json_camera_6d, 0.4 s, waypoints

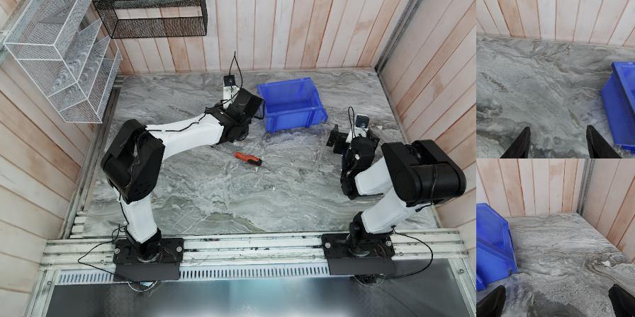R 375 -93 904, 27 -71 65, 96 19 -19, 96. L -23 -166 890, -11 -46 88, 99 -15 5, 55. Camera 842, -2 -51 -86
{"right": {"position": [0.375, -0.093, 0.904], "rotation": [-0.010, -0.675, -0.738, 0.963, 0.191, -0.188], "gripper": 0.096}, "left": {"position": [-0.023, -0.166, 0.890], "rotation": [-0.110, -0.876, -0.469, 0.988, -0.149, 0.045], "gripper": 0.055}}

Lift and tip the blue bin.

{"right": {"position": [0.375, -0.093, 0.904], "rotation": [-0.010, -0.675, -0.738, 0.963, 0.191, -0.188], "gripper": 0.096}, "left": {"position": [0.095, -0.185, 0.892], "rotation": [-0.118, -0.952, -0.284, 0.985, -0.149, 0.092], "gripper": 0.055}}
